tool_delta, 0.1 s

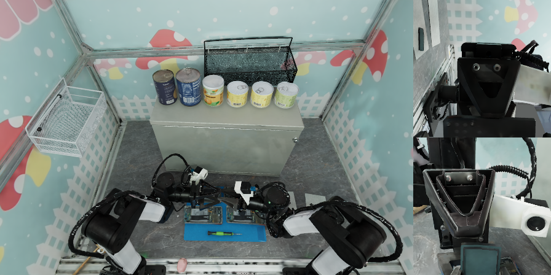R 38 739 326, -97 0 26, 26 0 97, 26. L 15 742 322, 100 0 -9, 0 -100 2, 77. Camera 908, -2 78 62, 100 3 0

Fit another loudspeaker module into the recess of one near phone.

R500500500500500500496 L500502500499500500501
